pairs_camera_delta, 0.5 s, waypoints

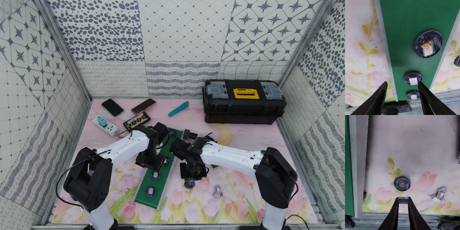R 81 273 839, -1 64 77, 100 -5 5, 16. L -94 233 858, -2 66 75, 94 27 -22, 59. Camera 887, 0 -64 -77

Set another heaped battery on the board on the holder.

R: position x=-1 y=+10 z=+9 rotation rx=-0.1 ry=+0.2 rz=-0.2 grip=-4 | L: position x=-1 y=-7 z=-5 rotation rx=+1.5 ry=+0.5 rz=-1.2 grip=-1
